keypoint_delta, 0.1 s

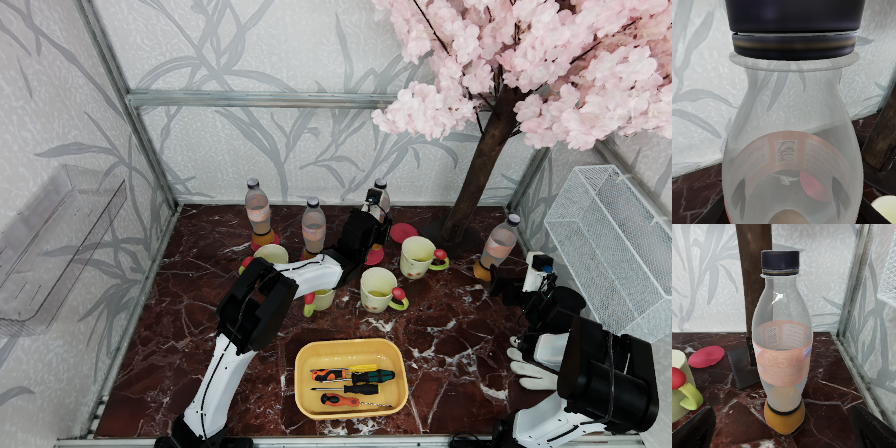R 458 738 525, -4 14 99, 100 1 4, 94. L 124 696 678, 36 14 92, 93 0 -37, 62. Camera 886, 2 74 67, 100 -2 0

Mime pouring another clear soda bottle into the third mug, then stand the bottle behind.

R500500500496500500504500500 L500519501462500514538500484
